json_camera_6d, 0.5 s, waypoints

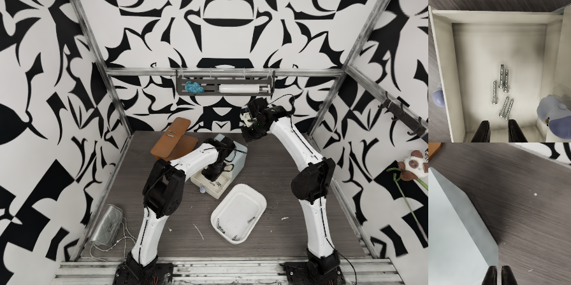R 155 -23 872, -20 29 94, 92 -27 28, 3. L -8 158 871, -10 54 83, 59 -64 49, 15. Camera 820, 2 -69 -72
{"right": {"position": [0.155, -0.023, 0.872], "rotation": [-0.332, -0.918, 0.215, 0.923, -0.269, 0.277], "gripper": 0.003}, "left": {"position": [-0.008, 0.158, 0.871], "rotation": [-0.801, -0.542, 0.256, 0.591, -0.643, 0.488], "gripper": 0.015}}

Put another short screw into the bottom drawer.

{"right": {"position": [0.155, -0.023, 0.872], "rotation": [-0.333, -0.918, 0.214, 0.922, -0.270, 0.277], "gripper": 0.003}, "left": {"position": [0.015, 0.157, 0.795], "rotation": [-0.124, -0.784, 0.608, 0.992, -0.077, 0.104], "gripper": 0.015}}
